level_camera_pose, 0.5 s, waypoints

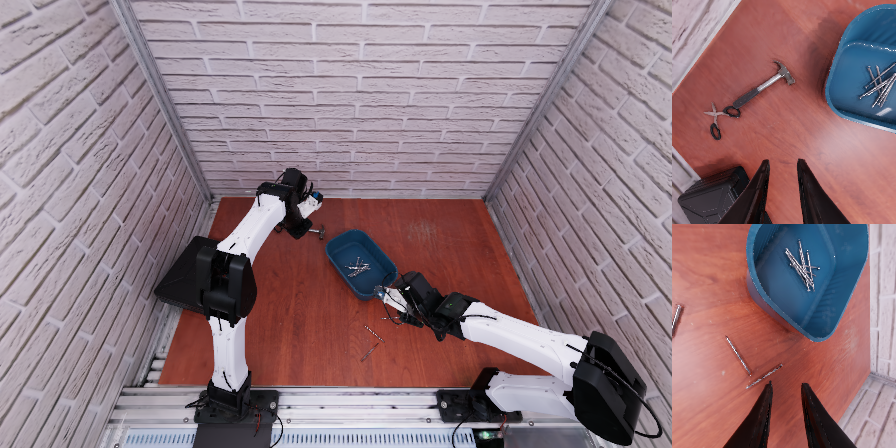R 213 785 368, -8 81 58, 31 -53 79, 28. L -108 723 568, 8 95 31, 75 15 -65, 28. Camera 882, 1 77 64, 100 -1 0
R553696342492581558531447579028 L473681392508595531575515435028

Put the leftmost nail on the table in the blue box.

R536704320489597521455476586028 L472676390509594533573516434028
